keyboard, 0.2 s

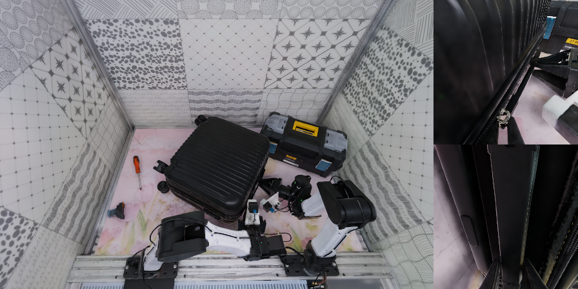R 207 819 426, -81 25 53, -22 -97 13, 22. L 132 786 294, 1 32 95, 100 -1 -1, 8. Camera 895, 0 78 62, 100 0 0

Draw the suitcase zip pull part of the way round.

R> x22 L> d1 s1 x6
